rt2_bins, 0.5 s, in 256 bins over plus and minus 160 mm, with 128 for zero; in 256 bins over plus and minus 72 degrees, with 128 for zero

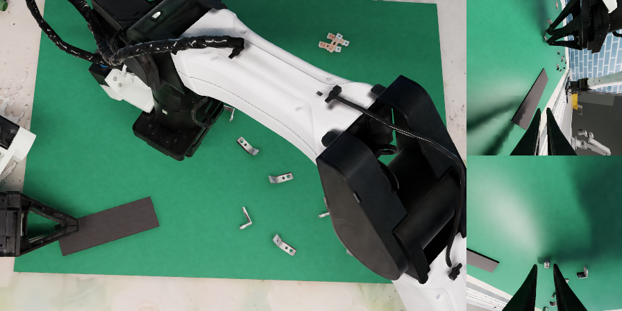R 306 -15 27, -4 -4 -100, 83 -55 -1, 24. L 197 120 40, 7 -91 -41, -19 -42 89, 8. Camera 1 -3 854, 32 -8 -94, -4 -100 7

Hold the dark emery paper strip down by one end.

0 128 128 117 128 128 128 193 126 134 117 136 130 129 235
